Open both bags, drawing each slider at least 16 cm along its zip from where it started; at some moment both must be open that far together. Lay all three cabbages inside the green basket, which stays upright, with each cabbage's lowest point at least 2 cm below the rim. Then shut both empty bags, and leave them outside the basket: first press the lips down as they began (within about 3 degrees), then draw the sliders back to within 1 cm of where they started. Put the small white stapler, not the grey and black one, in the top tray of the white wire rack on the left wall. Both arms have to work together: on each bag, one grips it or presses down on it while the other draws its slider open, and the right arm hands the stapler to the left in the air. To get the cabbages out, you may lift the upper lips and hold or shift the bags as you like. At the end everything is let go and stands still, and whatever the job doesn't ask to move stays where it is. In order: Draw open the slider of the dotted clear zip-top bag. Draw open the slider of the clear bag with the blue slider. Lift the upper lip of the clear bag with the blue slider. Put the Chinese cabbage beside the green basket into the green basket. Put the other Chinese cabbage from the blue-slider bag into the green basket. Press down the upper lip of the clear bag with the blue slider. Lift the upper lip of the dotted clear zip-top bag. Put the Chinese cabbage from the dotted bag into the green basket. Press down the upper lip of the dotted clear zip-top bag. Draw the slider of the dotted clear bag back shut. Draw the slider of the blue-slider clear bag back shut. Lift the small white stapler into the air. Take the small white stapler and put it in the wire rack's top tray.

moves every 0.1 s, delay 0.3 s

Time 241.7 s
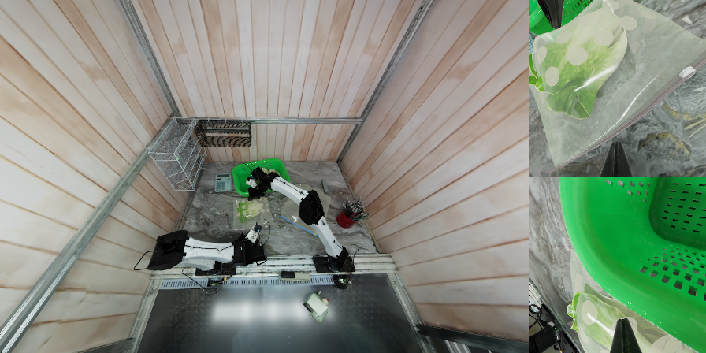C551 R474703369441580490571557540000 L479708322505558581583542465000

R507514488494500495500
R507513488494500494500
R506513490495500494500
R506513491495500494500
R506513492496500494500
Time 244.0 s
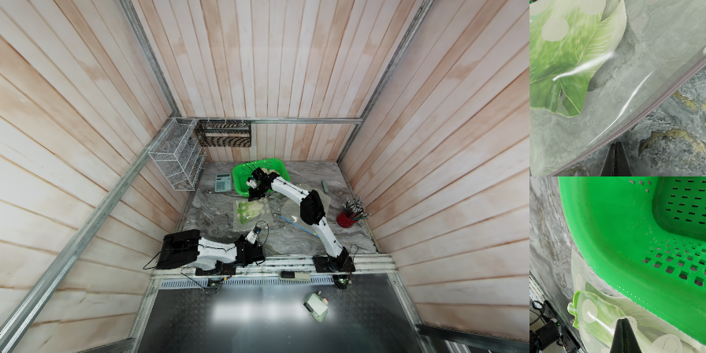C551 R475703367441580488571559539000 L476719325502559581582545465000

R505513494497500495500 L508470505504509505500
R505513494497500495500 L505462504506508508500
R505513494497500495500 L504451506508508512500
R505513494497500495500 L504441509511507516500
R505513493497500495500 L503436515512507518500
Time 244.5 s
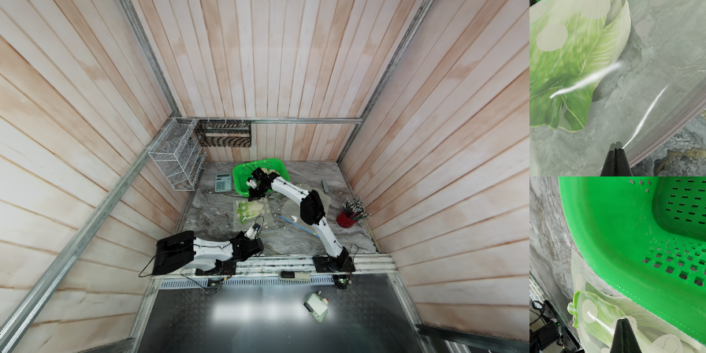C551 R475703367441580488571559539000 L475717328504560580579547460000

R505513492497500495500 L498435520513506521500
R505513492497500495500 L489446521510506525500
R504513492496500495500 L484457521507507528500
R504513492496500494500 L484465524505507526500
R504513492496500494500 L487469526503507523500
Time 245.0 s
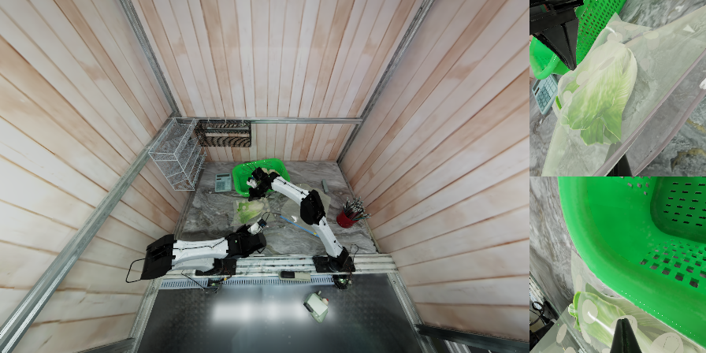C551 R475703368441580489571559539000 L479696331505554584562564455000

R504513492497500495500 L497487507501508522523
R503513495498500495500 L510503487499509521523
R503513496498500496500 L511510482499507516515
R503513496498500496500 L505516481501504516522
R503513496498500496500 L498517483505500514522
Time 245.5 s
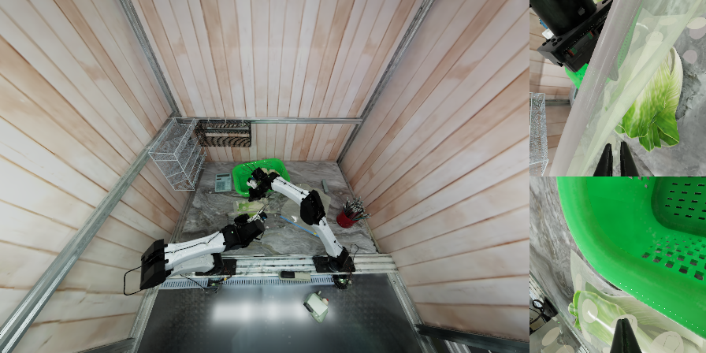C551 R475703367441580487572558539000 L475688338497552586541579454015

R503513496498500496500 L493525487510500515531
R503513496498500496500 L488531492513499515520
R503513496498500496500 L484522500513498510511
R503513496498500496500 L488516505514498506516
R503513496498500496500 L494511507514499502515
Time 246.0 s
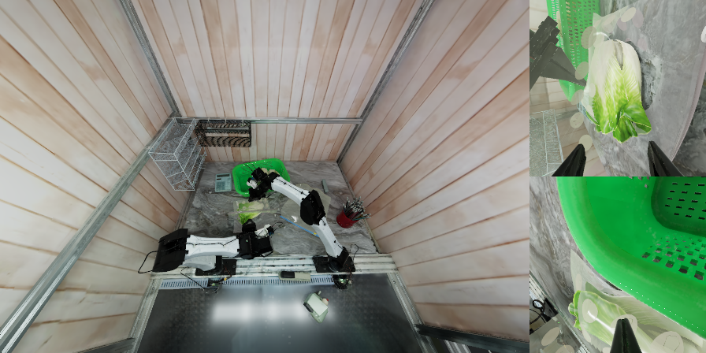C551 R475703367442580487572558539000 L479701328492550586510587451062

R503513496498500496500 L496514506513500503508
R503513496498500496500 L497508505510500502500
R503513496498500496500 L500502509508500499500
R503513496498500496500 L500498511506500498500
R503513496498500496500 L499499512505500499500
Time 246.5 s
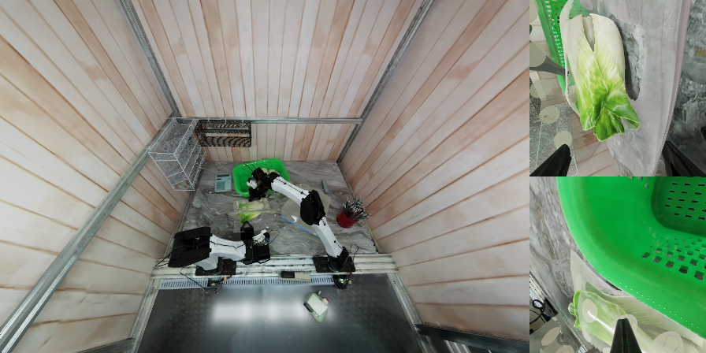C551 R475703367442580487572558539000 L474709329487540591501591460077

R503513496498500496500 L498498513504500499500
R503513496498500496500 L499497512504500499500
R503513496498500496500 L500496512504500498500
R503513496498500496500 L500497511503500498500
R503513496498500496500 L500497509503499498500
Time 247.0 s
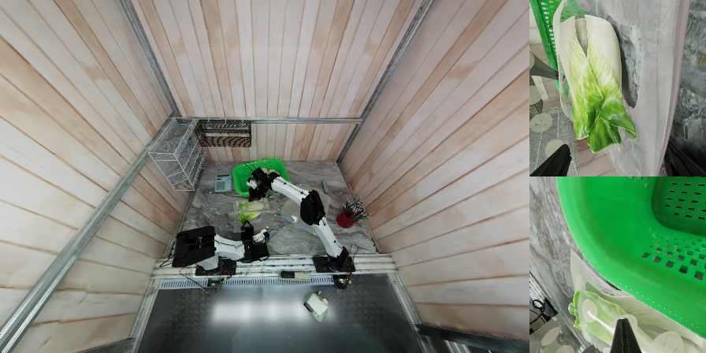C551 R475703367442580487572558539000 L474711333488537592500593462077

R503513496498500496500 L500497506502499498500
R503513496498500496500 L501497503
R503513496498500496500 L499498502
R503513496498500496500 L498498502
R503513496498500496500 L498498502
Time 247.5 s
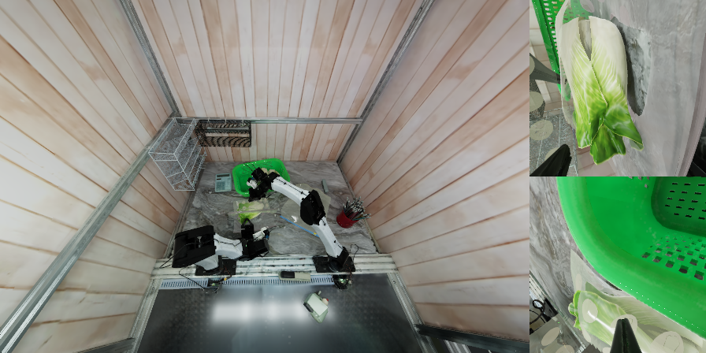C551 R475703367442580487572558539000 L475711335488536593501593464077

R503513496498500496500 L498498501
R503513496498500496500 L498499501
R503513496498500496500
R503513496498500496500
R503513496498500496500
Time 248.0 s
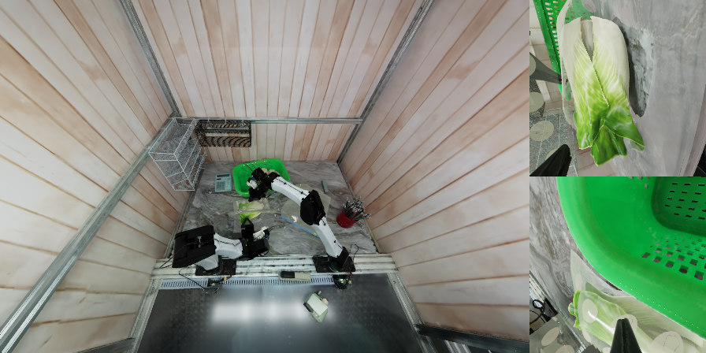C551 R475703367442580487572558539000 L475711335488536593501593464077

R503513496498500496500
R503513496498500496500
R503513496498500496500
R503513496498500496500 L505499504502495501500
R503513496498500496500 L511499508504491501500
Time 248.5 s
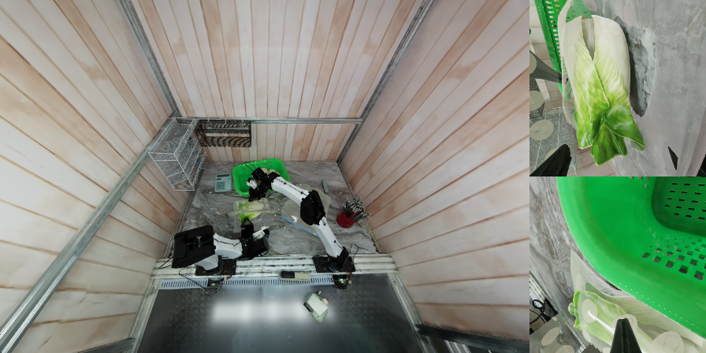C551 R475703367442580487572558539000 L474711335488536593502593464077

R503513496498500496500 L516499511505486501500
R503513496498500496500 L516498512505484500500
R503513496498500496500 L505498512504487501500
R503513496498500496500 L494499513503491502500
R503513496498500496500 L487500513502495503500
R503513496498500496500 L490501514501498503500
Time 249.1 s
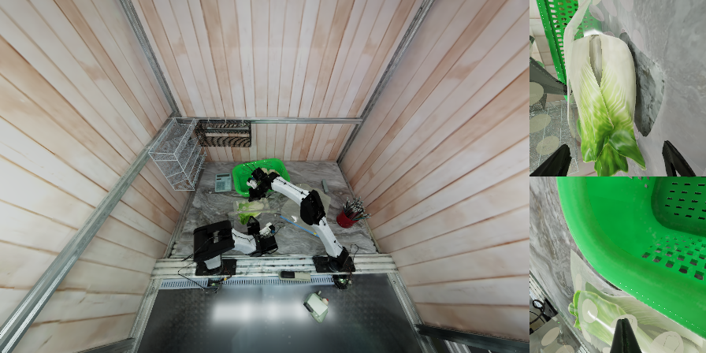C551 R475703367442580487572558539000 L482711339477532592507595468077

R503513496498500496500 L496500510
R503513496498500496500 L500498510
R503513496498500496500 L502498510
R503513496498500496500 L501499510
R503513496498500496500 L501499509
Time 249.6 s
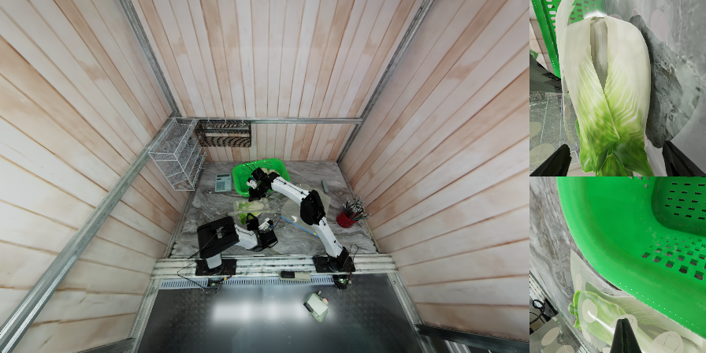C551 R475703367442580487572558539000 L477711344470530591507595470077

R503513496498500496500 L504501506
R503513496498500496500 L505503503
R503513496498500496500 L505505501
R503513496498500496500 L504507500
R503513496498500496500 L502508500
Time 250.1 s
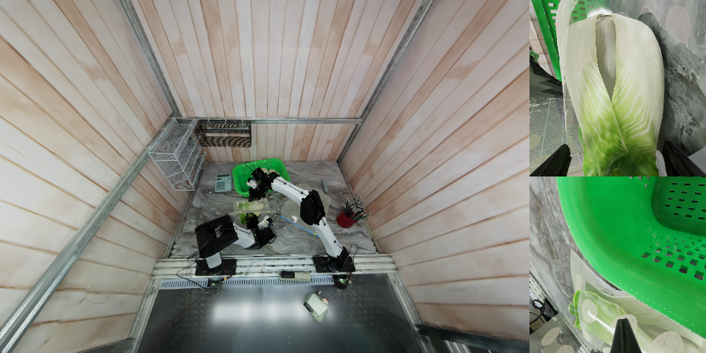C551 R475703367442580487572558539000 L477711347470529591506596472077

R503513496498500496500 L502508499
R503513496498500496500 L501508499
R503513496498500496500 L501508499
R503513496498500496500 L501508499
R503513496498500496500 L501508499497501502500
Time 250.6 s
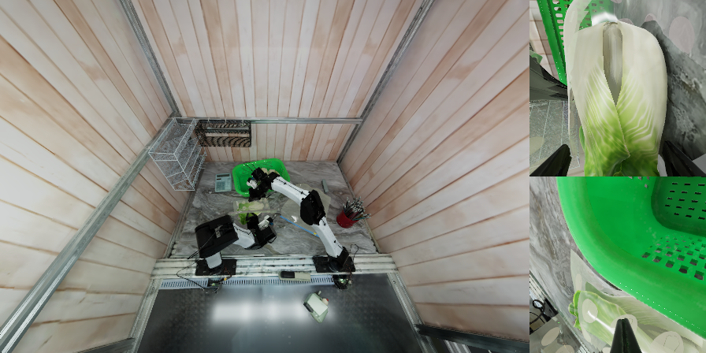C551 R475703367442580487572558539000 L477711348471528591508596473077

R503513496498500496500 L501507499
R503513496498500496500 L501505499
R503513496498500496500 L502504499
R503513496498500496500 L502504499
R503513496498500496500 L501504500
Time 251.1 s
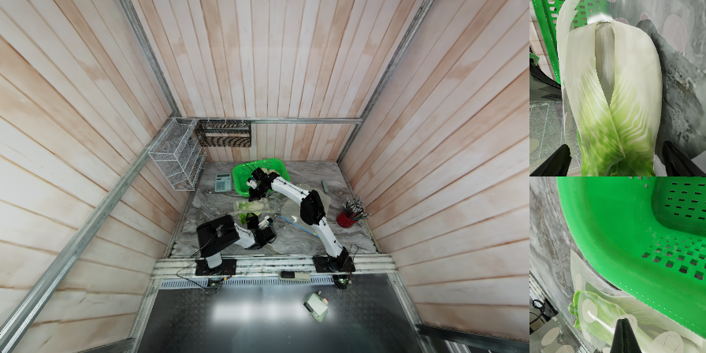C551 R475703367442580487572558539000 L477712348471528591507596472077

R503513496498500496500 L501504499
R503513496498500496500 L501504499
R503513496498500496500 L501503499
R503513496498500496500 L501503499
R503513496498500496500 L501503499
R503513496498500496500 L500503499
R503513496498500496500 L500502499
R503513496498500496500 L500503499
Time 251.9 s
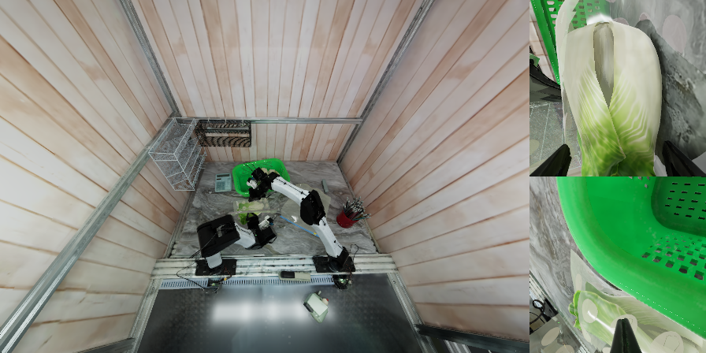C551 R475703367442580487572558539000 L477712348470528591506596472077

R503513496498500496500 L500503499
R503513496498500496500 L500502499
R503513496498500496500 L500503499
R503513496498500496500 L500503499
R503513496498500496500 L499503500
R503513496498500496500 L499502501
R503513496498500496500 L498502502499500499495
R503513496498500496500 L497502503499500499495
R503513496498500496500 L496502506
R503513496498500496500 L495500509
R503513496498500496500 L494500511
R503513496498500496500 L494500511
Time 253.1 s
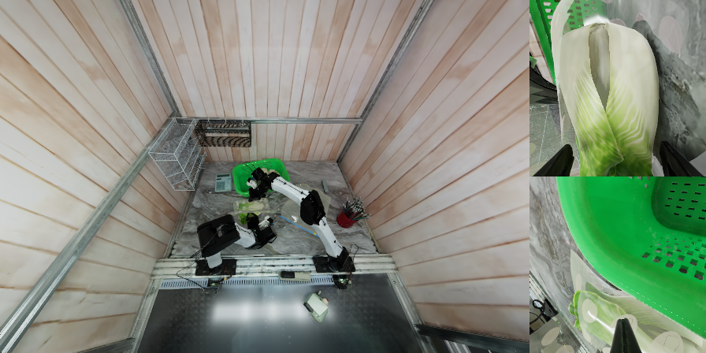C551 R475703367442580487572558539000 L477712348470529591506596471073

R503513496498500496500 L495501508
R503513496498500496500 L496500508
R503513496498500496500 L496500508
R503513496498500496500 L497501508
R503513496498500496500 L498501505
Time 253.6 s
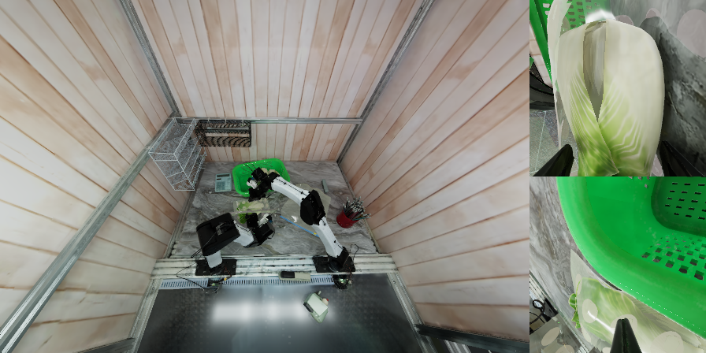C551 R475703367442580487572558539000 L476712352470529591507596472073

R503513496498500496500 L499501503
R503513496498500496500
R503513496498500496500
R503513496498500496500
R503513496498500496500
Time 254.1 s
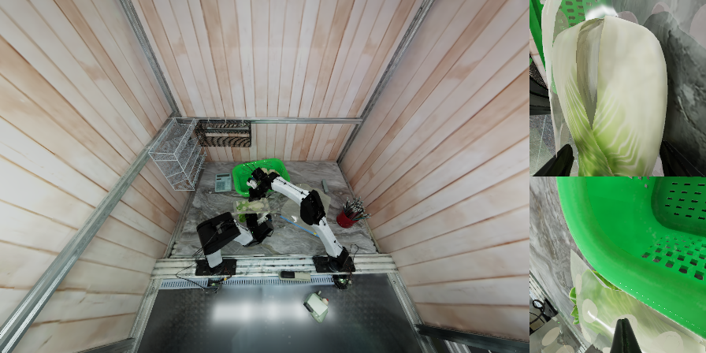C551 R475703367442580487572558539000 L475712353469529591506596472073

R503513496498500496500
R503513496498500496500
R503513496498500496500
R503513496498500496500
R503513496498500496500
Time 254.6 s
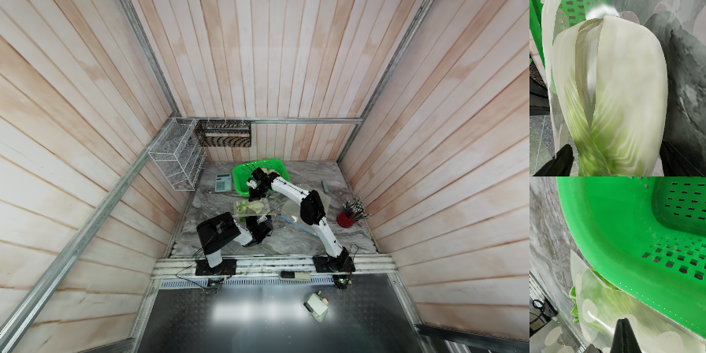C551 R475703367442580487572558539000 L475712354470529591507596472073

R503513496498500496500
R503513496498500496500
R503513496498500496500 L500501501500501500495
R503513496498500496500 L500502502500501500495
R503513496498500496500 L500503503499501500495
R503513496498500496500 L500505503499501500495
R503513496498500496500 L500505503499501500495
R503513496498500496500 L500505502499501500495
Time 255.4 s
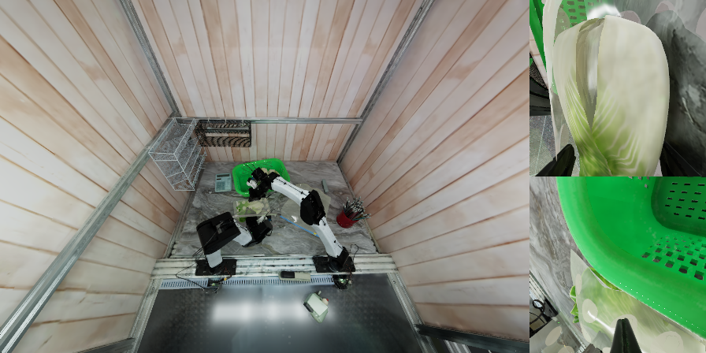C551 R475703367442580487572558539000 L475712354470528591506596472069

R503513496498500496500 L500506502499500500508
R503513496498500496500 L500506502
R503513496498500496500 L502503497
R503513496498500496500 L503501493
R503513496498500496500 L505500488
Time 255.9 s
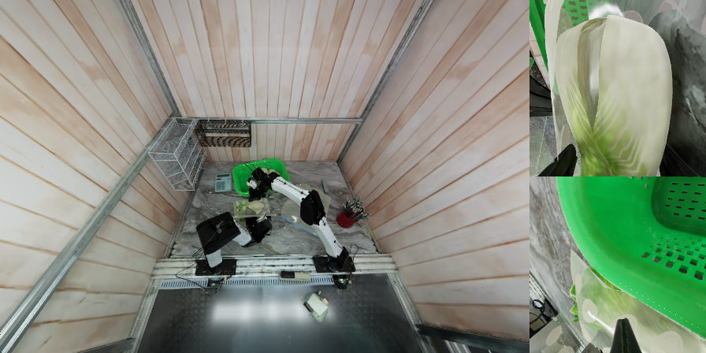C551 R475703367442580487572558539000 L475712354471528591506596473067

R503513496498500496500 L505498483
R503513497498500496500 L506497478
R503513497498500496500 L506498477
R503513497498500496500 L504498479
R503513497499500496500 L501498485
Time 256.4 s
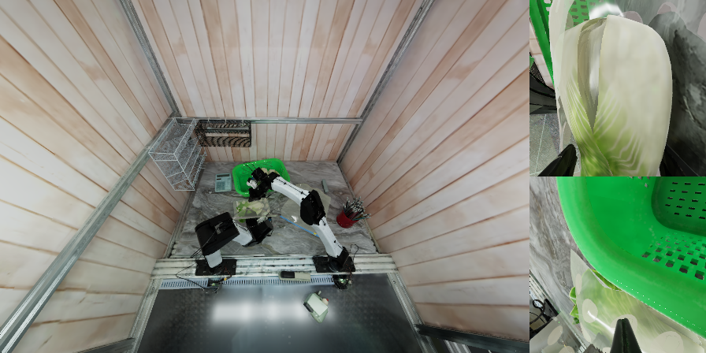C551 R475703366442580487572558538000 L476711352470529591507596472067

R503513498499500496500 L500498486
R503513498499500496500 L501497487
R503513498499500496500 L502496486
R503513498499500496500 L503495486
R503513498499500496500 L503495486
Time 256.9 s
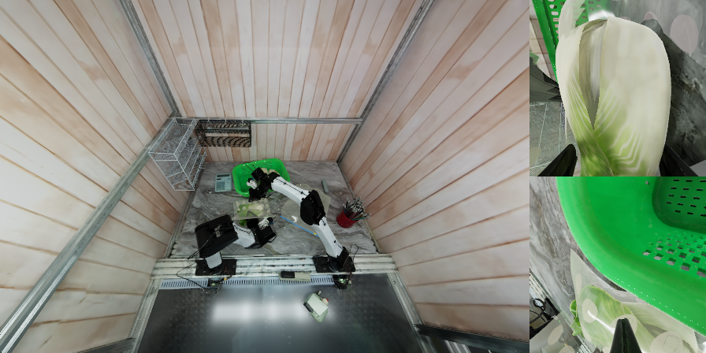C551 R475703366442580487571559538000 L477711347470530591509595471067

R503513498499500496500 L502496489
R503513498499500496500 L501496493
R503513498499500496500 L501496496502501503500
R503513498499500496500 L502495498503501502500
R503513498499500496500 L502495498503501502500
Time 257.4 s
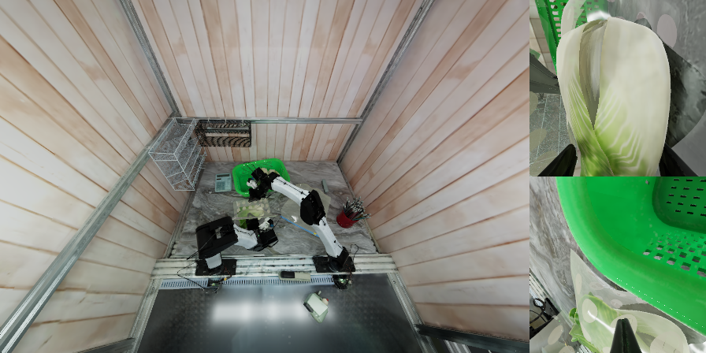C551 R475703366442580487571559538000 L478711344470531590509595470067

R503513498499500496500 L502495498503501503500
R503513498499500496500 L501494498503501503500
R503513498499500496500 L501495499503500502500
R503513498499500496500 L501496500
R503513498499500496500 L501496501
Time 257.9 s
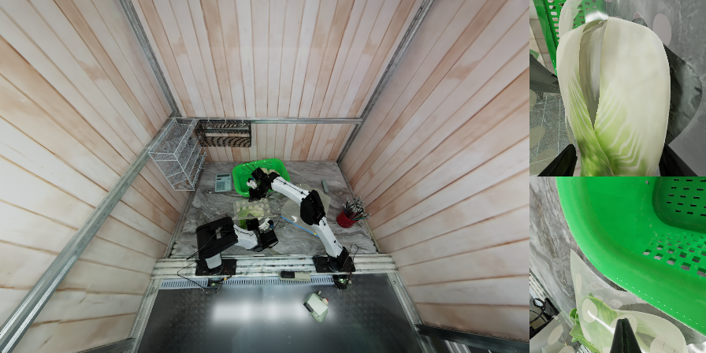C551 R475703366442580487571559538000 L478711343471531590508595470067

R503513498499500496500 L500496502
R503513498499500496500 L500496502
R503513498499500496500 L500496501
R503513498499500496500 L500496501
R503513498499500496500 L500496501
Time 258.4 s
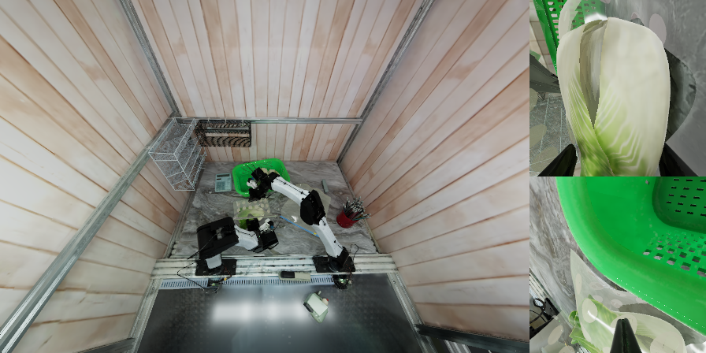C551 R475703366442580487571559538000 L478711343471531590507595470067

R503513498499500496500 L500497501
R503513498499500496500 L500497501
R503513498499500496500 L500497501
R503513498499500496500 L500497501
R503513498499500496500 L500497501
R503513498499500496500 L500497501
R503513498499500496500 L500498501
R503513498499500496500 L500498501
R503513498499500496500 L500498501
R503513498499500496500 L500498501
R503513498499500496500 L500498501
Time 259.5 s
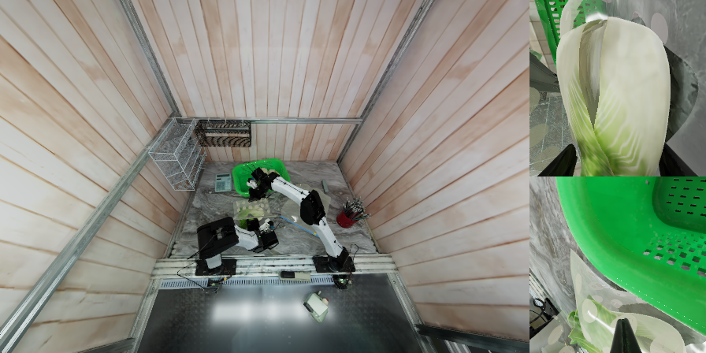C551 R475703366442580487572559538000 L478711343470530591506595470067

R503513498499500496500
R503513498499500496500
R503513498499500496500
R503513498499500496500 L503497488499505499500
R503513498499500496500 L506495476499509499500
R503513498499500496500 L506494465498513499500
R503513498499500496500 L503494461496514499500
R503513498499500496500 L498492460495514500500
R503513498499500496500 L497490459495515501500
R503513498499500496500 L493494470495510502500
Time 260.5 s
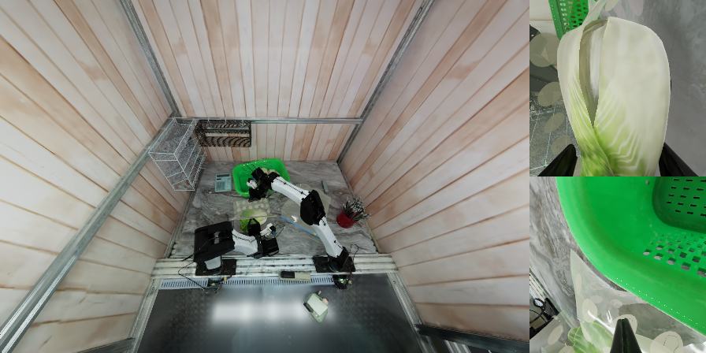C551 R475703366442580487572559538000 L483708334483530594504596471067

R503513498499500496500 L491494471494510503500
R503513498499500496500 L491492470493511504500
R503513498499500496500 L493490469493512504500
R503513498499500496500 L494482471492511503500
R503513498499500496500 L494476474492509502500
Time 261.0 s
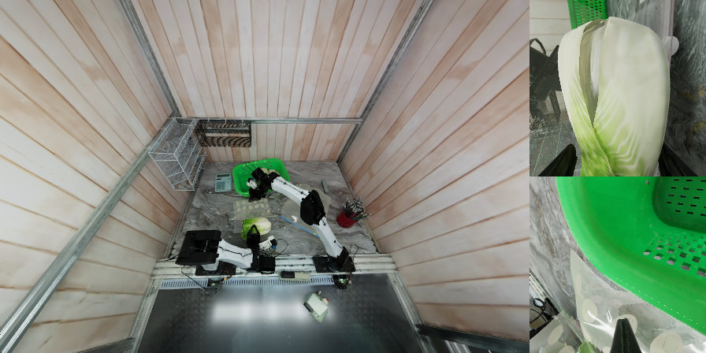C551 R475703366442580487572559538000 L486702321504531595499595469067

R503513498499500496500 L494477481493506502500
R503513498499500496500 L491472488492500501500
R503513498499500496500 L488469496492495501500
R503513498499500496500 L488464499491492500500
R508491500499500496500 L487455501490490498507
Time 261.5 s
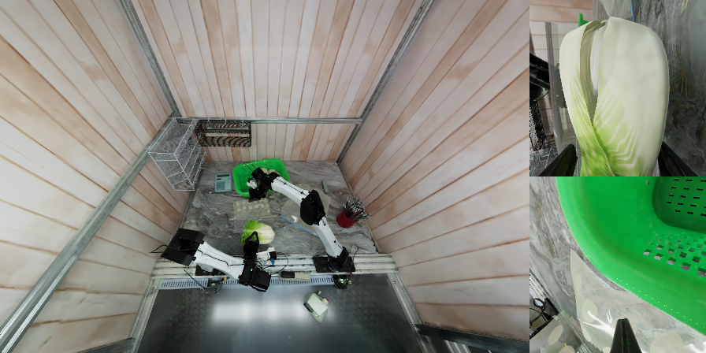C551 R475703366442580487572559538000 L488692310520535591497593465067

R513469502499500496500 L485449503489489498500
R528459506503501496500 L482452513489486495500
R538450515511502501500 L479459522490484494500
R543449521518503505500 L477474528491484494500
R545445527523504508500 L481485528492486495500
